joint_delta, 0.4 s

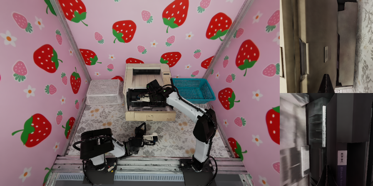R joints 39 110 100 -47 0 -57, 384 5 192, 43 35 -83, 88 1 47, 0. L joints -74 96 17 68 -53 80, 219 31 132, 93 -34 -10, -11 0 -99, 0. Camera -127 55 888, 64 1 -77, 1 -100 0

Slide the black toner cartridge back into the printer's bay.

R503492495499507504500
